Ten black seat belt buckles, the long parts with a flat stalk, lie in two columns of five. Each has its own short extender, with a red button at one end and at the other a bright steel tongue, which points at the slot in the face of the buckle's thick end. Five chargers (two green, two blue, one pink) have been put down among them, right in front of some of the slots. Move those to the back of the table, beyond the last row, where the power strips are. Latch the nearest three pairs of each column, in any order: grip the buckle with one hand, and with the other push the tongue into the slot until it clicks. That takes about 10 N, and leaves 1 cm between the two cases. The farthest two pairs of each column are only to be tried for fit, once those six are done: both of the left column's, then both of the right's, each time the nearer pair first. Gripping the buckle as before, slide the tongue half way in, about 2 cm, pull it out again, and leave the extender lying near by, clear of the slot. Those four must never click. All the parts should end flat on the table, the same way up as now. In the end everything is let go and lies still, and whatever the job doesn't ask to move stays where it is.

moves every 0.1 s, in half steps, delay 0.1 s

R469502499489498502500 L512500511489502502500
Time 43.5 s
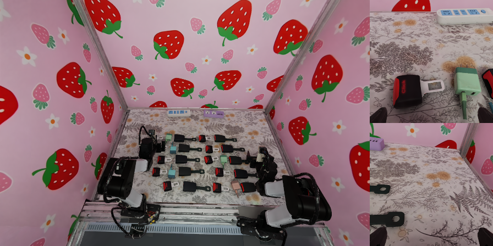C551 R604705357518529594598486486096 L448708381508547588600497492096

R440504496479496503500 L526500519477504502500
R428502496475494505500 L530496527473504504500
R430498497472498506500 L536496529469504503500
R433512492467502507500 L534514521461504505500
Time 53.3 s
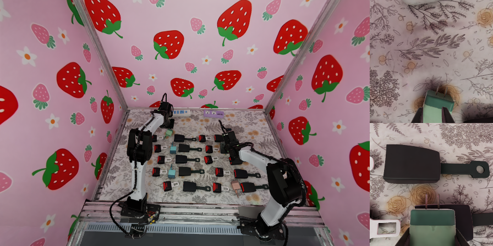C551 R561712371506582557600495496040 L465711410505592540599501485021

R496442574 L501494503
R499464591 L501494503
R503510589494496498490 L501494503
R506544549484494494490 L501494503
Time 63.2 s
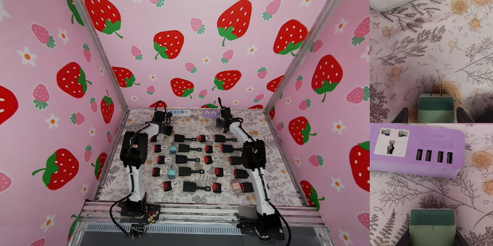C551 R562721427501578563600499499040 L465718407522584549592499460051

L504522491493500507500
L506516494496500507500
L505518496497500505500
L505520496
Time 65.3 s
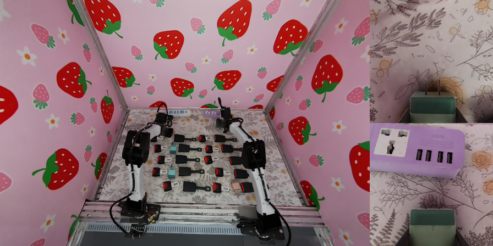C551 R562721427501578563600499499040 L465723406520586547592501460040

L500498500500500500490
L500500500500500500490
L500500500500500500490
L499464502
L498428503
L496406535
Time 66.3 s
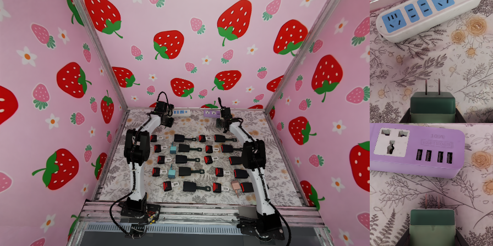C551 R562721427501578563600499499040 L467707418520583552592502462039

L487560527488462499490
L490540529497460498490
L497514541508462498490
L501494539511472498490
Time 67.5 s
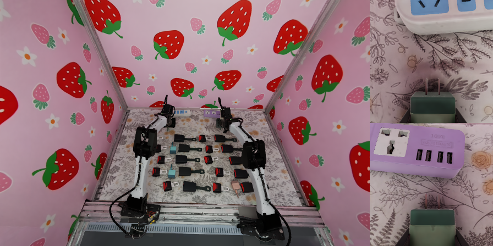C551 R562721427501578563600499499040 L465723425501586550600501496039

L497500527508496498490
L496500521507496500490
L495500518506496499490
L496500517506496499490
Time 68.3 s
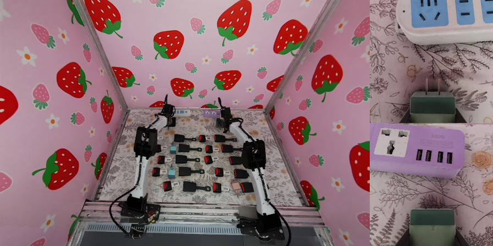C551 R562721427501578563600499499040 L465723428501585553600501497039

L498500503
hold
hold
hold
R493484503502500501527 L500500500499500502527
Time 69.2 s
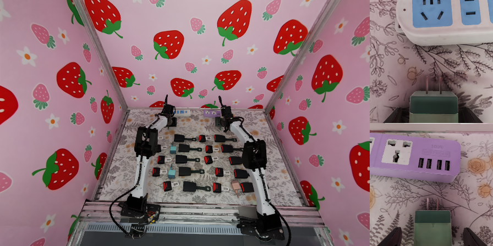C551 R562715427501576565600500499065 L465724428500585552600501498064

R502396429 L506360466
R501450405493496500500 L509380446501500498500
R497500404491496499500 L513400437
R492542411491494499500 L515430431501502498500
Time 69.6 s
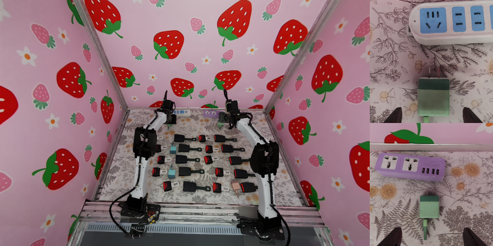C551 R564694417500574568600501499065 L465712424499586551600501499064

R491558417491494499500 L513460430
R493550421493496500500 L513470437498502499500
R491526427 L512468443
R491512427503496502500 L512458450506500499500
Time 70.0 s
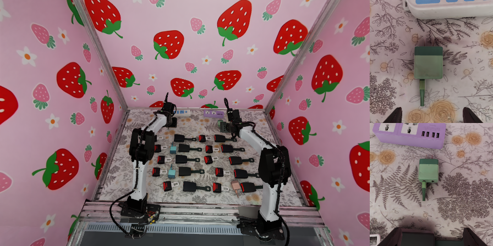C551 R564700400500578563600499501065 L466711413499589546600502498064

R492512425503496502500 L512450453508500498500
R495518425 L513448456509500497500
R495526425499496502500 L513452456509500497500
R496530423 L511456455508500496500
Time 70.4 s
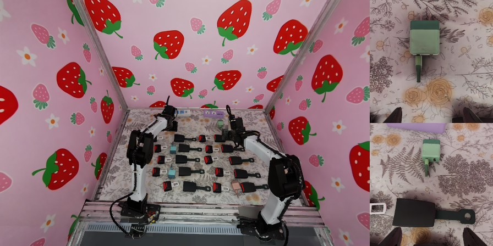C551 R564698386498576565600500504065 L468711405499590544600502498064

R497530421494496501500 L511460455507500497500
R496528420 L512462453507500497500
R497528418 L512462453507500497500
R497530418496498499500 L512464453507500497500
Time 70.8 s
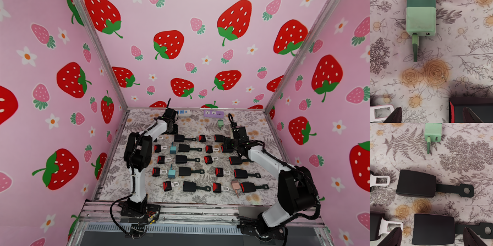C551 R564699372496576565600500506065 L469711398499591542600502498064

R499532415494498498500 L511464455507500497500
R501532416494498498500 L509464453507500497500
R501532416493498500500 L509466453507500497500
R502534415493500500487 L509468451507500497490
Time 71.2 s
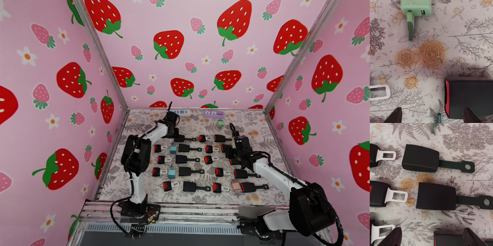C551 R564700358494576565600500508065 L470711391499591540600502498064

R503534413491500499487 L509468451507500497491
R504536411489500498493 L509470451507500497494
R505538410488500497500 L509472453505500496500
R508542405486500496500 L508476452
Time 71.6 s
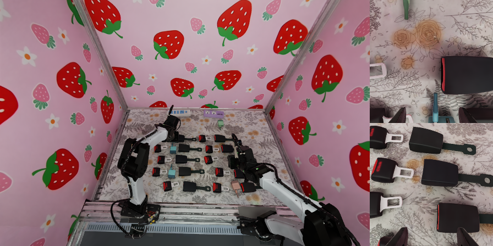C551 R564699343491573567599502511053 L472711382499592539600502498056

R509546403484500494500 L507478454504500498500
R513550401483502493500 L507486454
R513550405483502493500 L507488461
R514552413482502491500 L504490465504500498500
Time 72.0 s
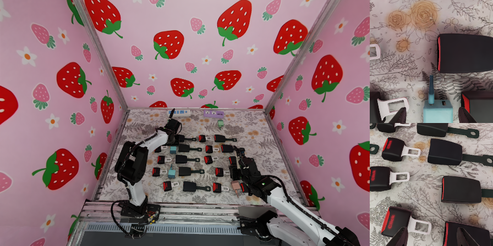C551 R564700331489573568599503513053 L473712376499592538600502497056

R516550429482504491500 L503486473
R517554442481506489500 L503484481507500497500
R519556453482506488500 L502482482507500497500
R518556459483504489500 L502484482
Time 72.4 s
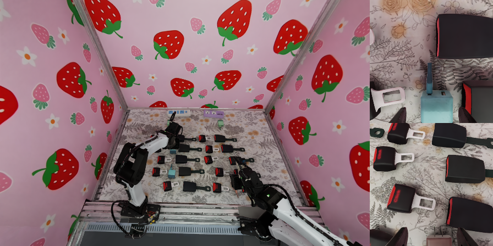C551 R563703322487573567599504515053 L473714372499593537600502498056

R516550465485504490500 L502482487
R514544471487504491500 L502482487
R513542473487504491500 L502480489506500499500
R513542473488502489500 L502480489
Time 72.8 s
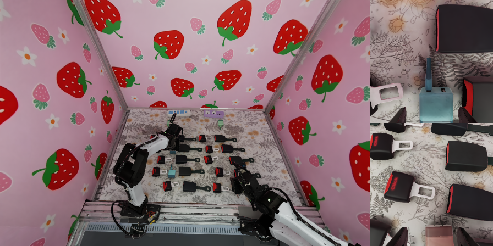C551 R564706318488574566599504514053 L473716371499593536600502498055

R513542473486502488500 L501480488
R512538474488502489500 L501482488
R513534480488504489500 L501482488
R514532483488504489500 L499478490
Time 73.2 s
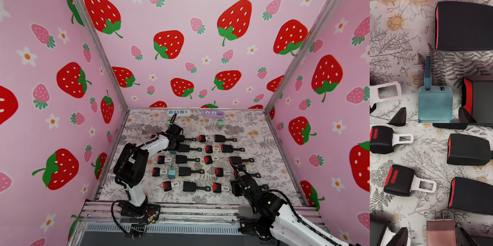C551 R564708316487575565599504515053 L474716370499593536600502498055

R515530488488504489500 L500478493507502497500
R515530488488502489500 L500478493507502497500
R513530487488502489500 L501480496
R512530486488502489500 L501486498
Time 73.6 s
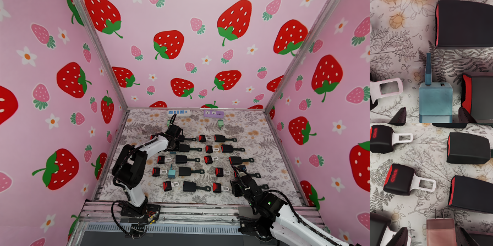C551 R564708315488575565599504514053 L474714369500592538600501498055

R511526488489502491500 L501496498
R509518494493502493500 L499504497
R505510496496500495500 L499504497
hold
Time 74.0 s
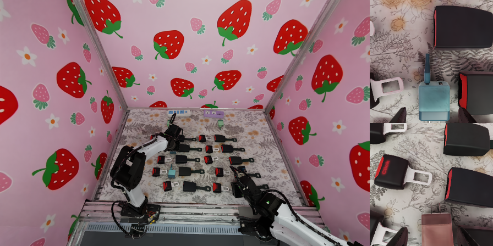C551 R566711314491578562599501513053 L474713369500592539600501498055

hold
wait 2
R503514499498500499500 L502514501
R507528497 L501528503499498502500
R504528498496500499500 L501528503
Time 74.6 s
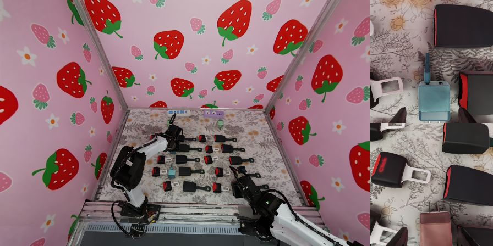C551 R566713313492579561599499513053 L474714369500592539600501498055

R499524502 L501534503
R492516509 L502538501
R492518509504498505500 L498542499
R493518507 L498540499
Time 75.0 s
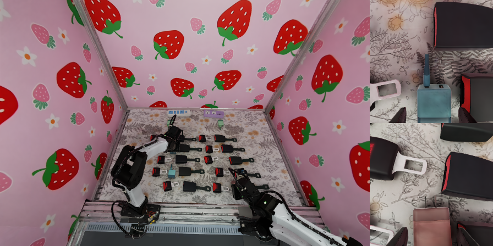C551 R567717313493579560599499513053 L474717369500592540600501498055

R495514504 L500532500
R499516502 L502530501
R500520500 L500530500
R501524498 L500534500
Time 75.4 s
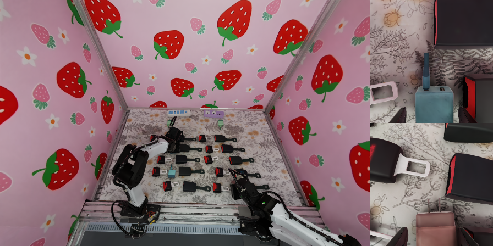C551 R566719314491578562599500513053 L474719370500592540600501498055

R505524496 L498534499
R506522494495500497500 L498528499
R510520492493500496500 L498522499
R511518491493500496500 L498520499
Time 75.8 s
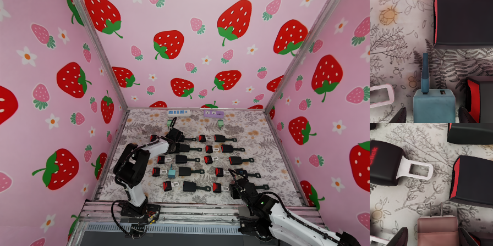C551 R565719315490577563599502513052 L474721370500592540600501498055

R511516491493500496500 L498520496
R511516491493500496500 L498520496
R511518491493500496500 L498518496
R511516491493500496500 L498510496
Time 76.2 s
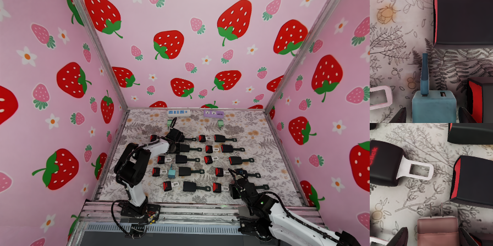C551 R565720315490577563599502513052 L474722370500592539600501498055

R511516491493500496500 L498504499
R512516489493500496500
R512516489492500494500
R512488489493500493500 L500470500
R512460489494500494500 L500442500
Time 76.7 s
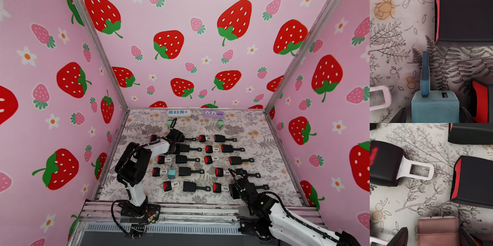C551 R565720315490577563599502514052 L474723369499592538600502498055

R511450491494500494500 L501432503
R508446496 L503420507
R503460499 L503436507505500496500
R502474501 L500456500
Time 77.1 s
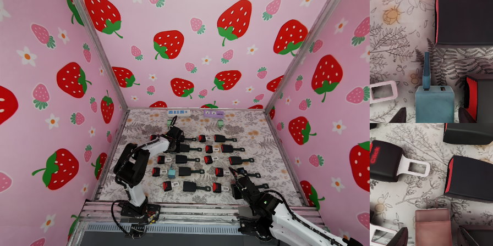C551 R566715313492580560599500514052 L474718369499593537600502498055

R499480504 L500470500
R496478509 L501472503
R492476512505500503500 L501470506
R491474513507500504500 L503470507
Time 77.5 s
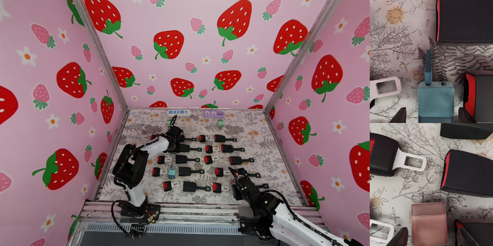C551 R568715312494582558599498514052 L473717369498593536600503498055

R491478513507500504500 L504472508505500496500
R494486508 L506478506
R497492505 L502490504
R498494503
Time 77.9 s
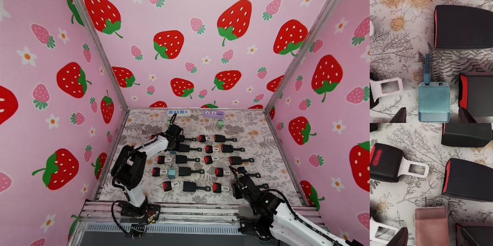C551 R567713313493580559599499513052 L474713370499592539600501498055

R498496503
hold
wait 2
R496512502499496502500 L498516499
R492524504499492502500 L496530502
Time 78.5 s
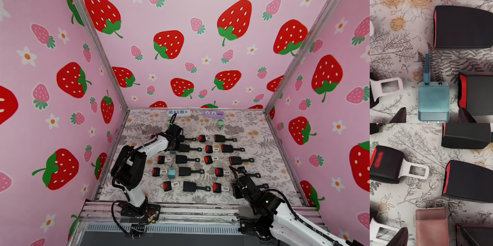C551 R567712313493580560599499514052 L474713370500592538600501498055

R492526502499492502500 L496530502
R493538496497490501500 L494540498
R494542491496492499500 L493546496
R497542491494492501500 L493550496
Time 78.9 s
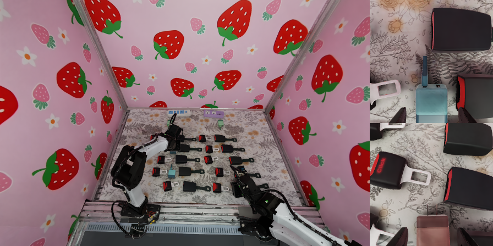C551 R566713315491578562599499515052 L475714370501592540600500498055

R497538491494492501500 L493552496
R496530492494494501500 L494544498
R494530491494494501500 L492542497
R494532491494496501500 L492542497
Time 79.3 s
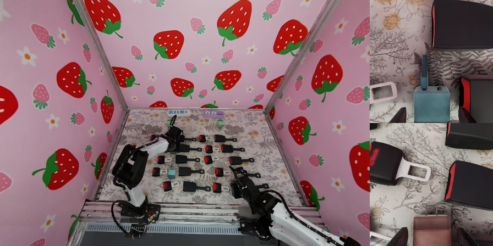C551 R566717315490578561599499517052 L475717370501592540600500498055

R496536488494496501500 L492546494
R499534487494496501500 L492546494495498504500
R499526487494496501500 L492538494495498504500
R498522489494496501500 L492532494
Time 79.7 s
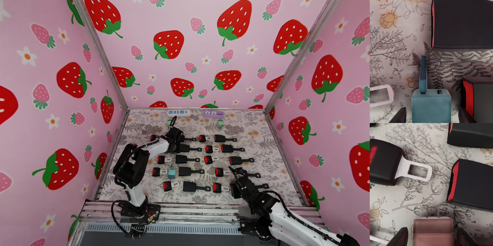C551 R566719315490578561599499517052 L475719370501592540600500498055

R500522486493496500500 L492528494
R500522486493498500500 L490528493
R500524486493498500500 L490528493
R502520487494498498500 L491526492
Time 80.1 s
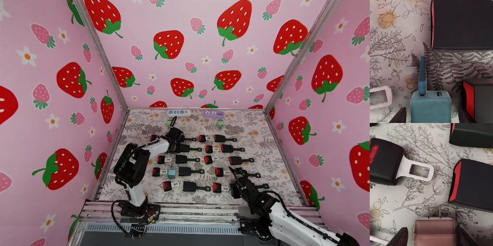C551 R565719315489578561598500518052 L474721370500592539600500498055

R503516488 L493516496
R505512489 L497506501
R507512490 L498500503
R507512490495500497500
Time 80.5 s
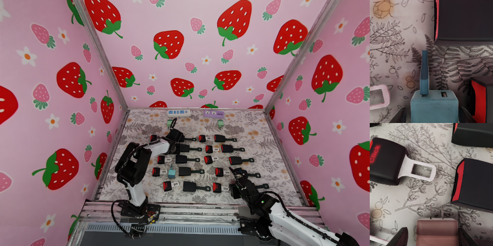C551 R565720315488578561598501518052 L474723369500592538600501498055

R507512490
R507510490
R507510490
R508510491495500497500
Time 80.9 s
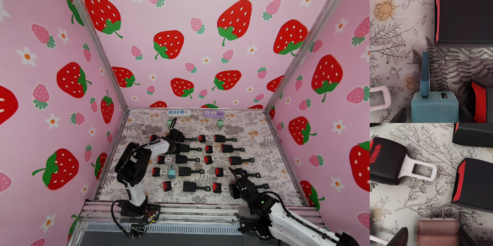C551 R565720315488578561598501519052 L474723370500592538600501499055

R508510491495500497500
R507510490495500497476 L498500499500500500473
R506508492495500497476 L498500499500500500473
R501502498498500499487 L500500500500500500485
R499498502500500500490 L499500497500500500490
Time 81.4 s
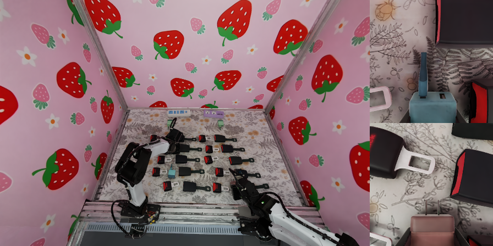C551 R566721314489579560598500519039 L474723370499592539600501499039

R499498502500500500490 L499500497500500500490
R499498502500500500490 L498500499500500500490
R499462504 L500464500
R498426506 L499428504
R502400537 L503402531
R500386572507500504490 L512378565
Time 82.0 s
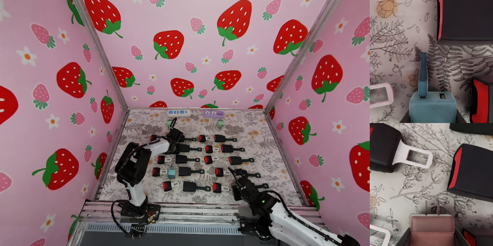C551 R567719313491582556598498519040 L473721369498593536600502499039

R499412598510500507490 L515400582507502497490
R492444605511496505490 L514446572
R490466609513494506490 L510498550492506504490
R485460620521494509490 L509514540488508504490
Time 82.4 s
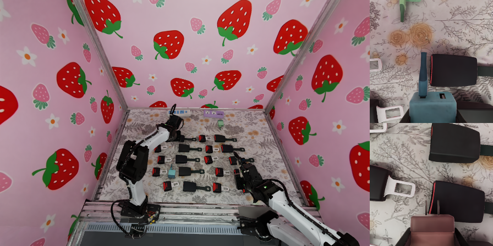C551 R570712322496586551599497513040 L475707383499591542600500502039

R485446634529496510490 L514500548494508501490
R486448637529498510490 L518482555502508497490
R489450639531498508490 L520476557503506495490
R491446643531500508490 L521480552503506495490
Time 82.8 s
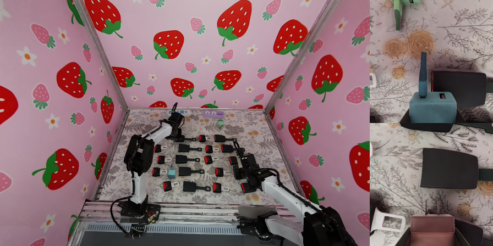C551 R572713335496587549599498512040 L476711390497593537600503501039

R493446640531500508490 L518486548501506496490
R494442643532500507490 L516488544499508497490
R500500500500500500490 L500500500500500500490
R500500500 L500500500
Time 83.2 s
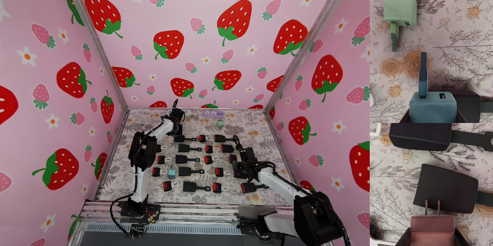C551 R572714343496588547599499510040 L477711397497593538600502502039

R503498471 L499498494
R503492492 L507474512507500497490
R501490510507502500490 L509470516508500496490
R499452526510502499490 L513444531508500496490
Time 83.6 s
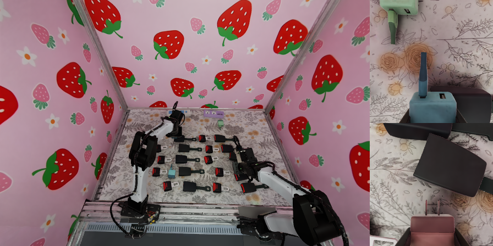C551 R572716339496590544599499511040 L476714394496594534600504502039

R502418537510502499490 L517418547508500496490
R503416567512502501490 L522424575508500496490
R505424597516500501490 L522456582
R507448613515500503490 L518496577
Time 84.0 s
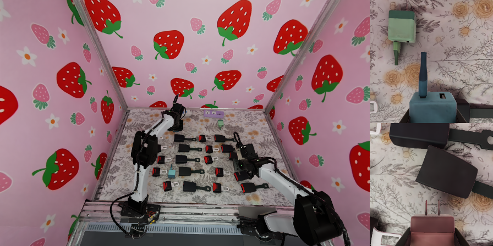C551 R573710343497590543600499510040 L479704404498592540600501502039

R503470586512498501490 L510516543491502503490
R501470589516498501490 L509518530492504502490
R498464600522498503490 L509510523494506501490
R500460623526500505490 L515500539501506498490
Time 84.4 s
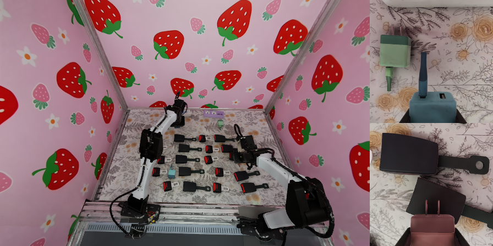C551 R575710352498591541600498508040 L480709413496593537600503504039

R502460634528502504490 L515506539504508498490
R502456638531502504490 L511516527501508498490
R501454635531500504490 L509518518499508497490
R502454638534502503490 L511510519502508497490
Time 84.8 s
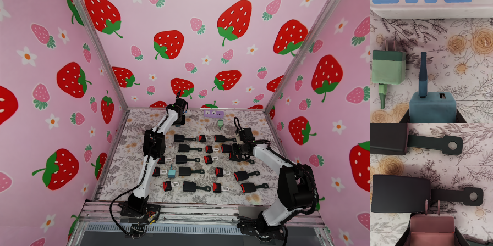C551 R576710367499590543600499505040 L481713418496593537600503503039

R503454636534502503490 L514504519506508494490
R504456635532502502490 L514500519506508494490
R506454636532502502490 L517500521507508493490
R506454636532502502490 L516502520506508494490
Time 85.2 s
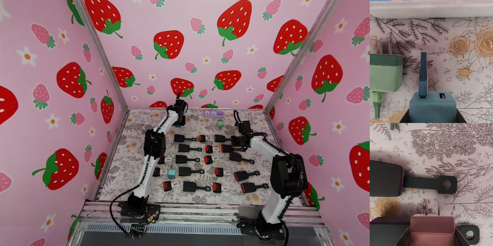C551 R577710380499589546600499503040 L481715419496593537600503502039

R507456630531502501490 L516504520506508494490
R507456630529502503490 L514506519506508494490
R508458628528504502490 L514502519507508493490
R509460624528504502490 L514502519507508493490
